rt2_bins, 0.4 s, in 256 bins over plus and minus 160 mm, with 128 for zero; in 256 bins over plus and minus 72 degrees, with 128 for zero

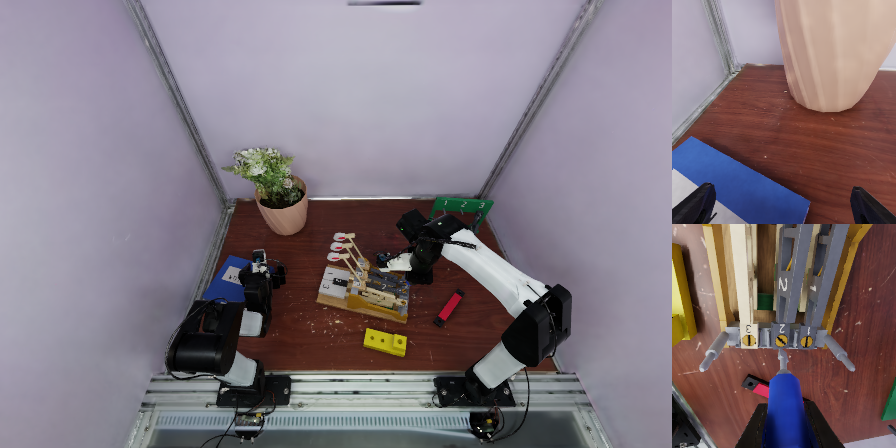R 266 -150 171, 8 3 -100, 98 -16 7, 23. L 358 325 95, 94 19 -28, 17 -98 -8, 86. Camera -123 67 884, 64 1 -77, 0 -100 -1

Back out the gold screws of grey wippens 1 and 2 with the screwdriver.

0 129 126 126 125 131 133 220 128 128 128 128 128 128 0
